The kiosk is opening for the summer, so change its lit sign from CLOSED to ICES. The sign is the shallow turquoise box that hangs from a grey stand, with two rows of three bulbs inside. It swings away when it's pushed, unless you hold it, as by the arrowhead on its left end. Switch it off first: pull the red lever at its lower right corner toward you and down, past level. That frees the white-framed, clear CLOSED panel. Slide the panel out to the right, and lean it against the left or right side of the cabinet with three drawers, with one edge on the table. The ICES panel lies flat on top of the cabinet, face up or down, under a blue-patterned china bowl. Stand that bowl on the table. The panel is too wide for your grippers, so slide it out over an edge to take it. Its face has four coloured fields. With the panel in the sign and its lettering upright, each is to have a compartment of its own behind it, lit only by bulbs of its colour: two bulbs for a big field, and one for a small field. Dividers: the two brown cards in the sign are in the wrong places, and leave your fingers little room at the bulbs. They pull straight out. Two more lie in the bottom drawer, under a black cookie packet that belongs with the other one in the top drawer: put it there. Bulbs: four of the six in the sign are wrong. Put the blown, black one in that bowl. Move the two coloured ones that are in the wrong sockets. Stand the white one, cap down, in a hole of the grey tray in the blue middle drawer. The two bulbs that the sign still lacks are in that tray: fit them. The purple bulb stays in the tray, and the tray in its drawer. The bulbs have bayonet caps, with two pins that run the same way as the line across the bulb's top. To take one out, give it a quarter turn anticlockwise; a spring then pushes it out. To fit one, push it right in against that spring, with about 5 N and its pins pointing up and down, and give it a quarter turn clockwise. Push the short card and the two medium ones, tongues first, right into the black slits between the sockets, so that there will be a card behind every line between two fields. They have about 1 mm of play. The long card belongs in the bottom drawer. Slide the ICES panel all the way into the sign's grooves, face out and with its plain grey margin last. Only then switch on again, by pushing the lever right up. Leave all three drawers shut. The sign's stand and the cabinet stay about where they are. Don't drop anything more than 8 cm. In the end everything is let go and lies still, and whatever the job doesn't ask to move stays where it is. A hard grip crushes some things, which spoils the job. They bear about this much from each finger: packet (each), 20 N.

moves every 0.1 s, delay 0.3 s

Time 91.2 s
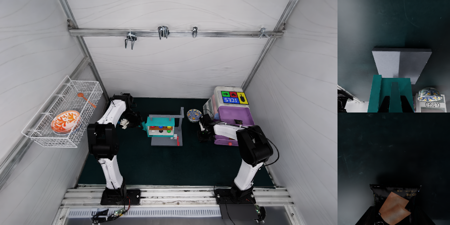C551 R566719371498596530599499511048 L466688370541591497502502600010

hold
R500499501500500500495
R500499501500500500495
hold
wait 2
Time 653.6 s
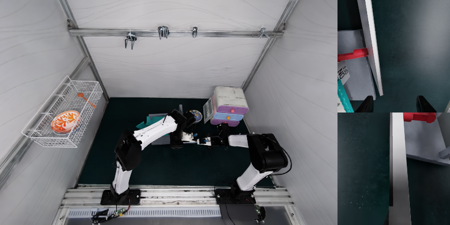C551 R555711356424560524495457590004 L518689339501600501501501400048

L494471514516488491500
L487475514516480489500
R499500498 L484479514515473488500
R499501498 L483482514515469487500
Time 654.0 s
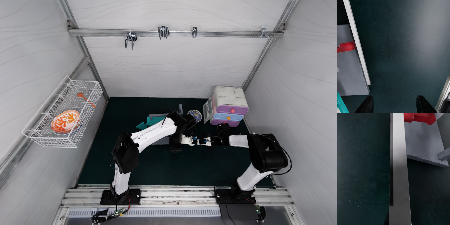C551 R555711357424560525493455589004 L515686333499600499501499400048

R499500498 L486482517516467486500
L488484519517466485500
L487485520517465485500
L486485522516464485500
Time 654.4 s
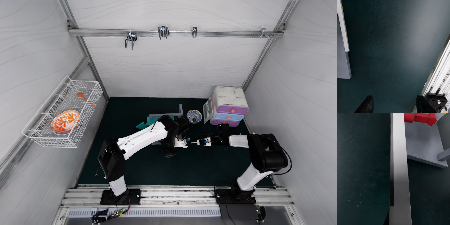C551 R555711357424559525493453588004 L506684325500600497519498402048

L486485524516464485500
R499497493 L485485527516465486500
R499495488 L484486528515466487500
R500493483 L480487531514466487500
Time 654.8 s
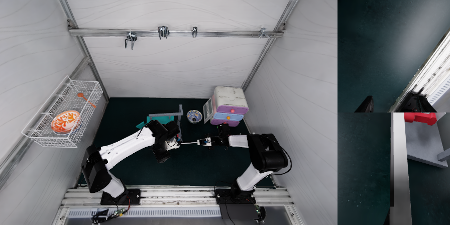C551 R555711357424559525493453588004 L495682318504600497549495413048

R500491478 L476488533514466488500
R502490475495499500497 L471489536513466489500
R504490471493499500497 L468489539512467491500
R506490467490498500497 L464491541511468492500
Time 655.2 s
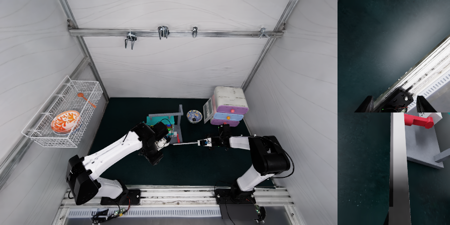C551 R555709356424558528493449586004 L487682316510599497569491428048

R508490463489498500497 L461492541510469493500
R505497466488497500497 L473493537512478496500
R503498466487497501497 L473492536512481497500
R502500466486496502497 L473493536512483498500
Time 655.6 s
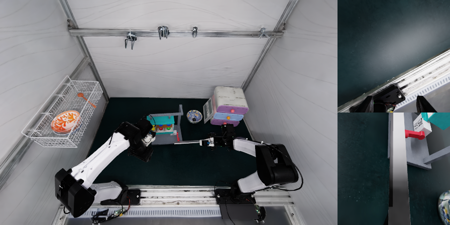C551 R557702355425557533495444583004 L476681318517599496588484455048

R501498466486496502497 L468494537513481499500
R499498469487495502497 L476494535514487501500
R497498472486495503497 L478495533514490502500
R497497475486496503497 L478494534514491503500
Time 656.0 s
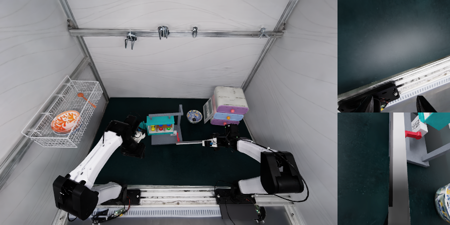C551 R561699351426558534495445584004 L467681321523597495595476478048

R497497476486496504497 L475495535514490504500
R496497476486496504497 L476495534515491504500
R496497476486496504497 L477496534515492505500
R495497477487496504497 L477496535514493505500
